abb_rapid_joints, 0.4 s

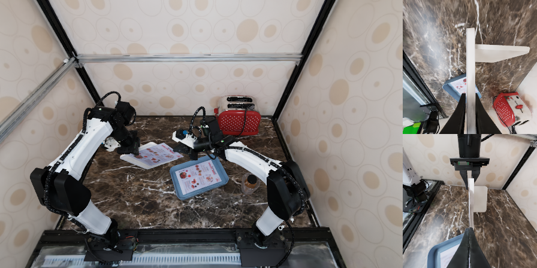R joints 35 92 69 -10 -45 -33, 292 44 250, 8 92 -38, 99 -3 12, 0. L joints -13 94 96 -84 6 -102, 300 219 226, 11 -14 -98, 99 0 11, 14. Camera -147 -51 861, 65 -1 -76, -1 -100 1
T_ROB_R: MoveAbsJ [35.4,92.1,69.2,-10.0,-44.9,-32.6], vmax, fine, tool0;
T_ROB_R: g_MoveTo 0.1;
T_ROB_L: MoveAbsJ [-12.9,93.6,95.5,-84.0,6.5,-102.5], vmax, fine, tool0;
T_ROB_L: g_MoveTo 13.8;

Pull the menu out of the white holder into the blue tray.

T_ROB_R: MoveAbsJ [28.2,86.9,75.4,-26.3,-53.8,-40.4], vmax, fine, tool0;
T_ROB_R: g_MoveTo 0.0;
T_ROB_L: MoveAbsJ [-13.1,93.4,95.3,-83.6,6.4,-103.2], vmax, fine, tool0;
T_ROB_L: g_MoveTo 0.0;
